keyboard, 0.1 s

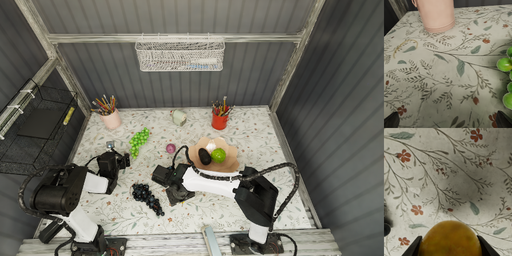R -57 819 293, -4 99 12, 91 -1 41, 53. L -395 836 513, -26 44 86, 97 14 22, 97. Camera 878, -1 77 63, 100 1 0

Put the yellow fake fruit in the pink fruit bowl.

R> r5 x5
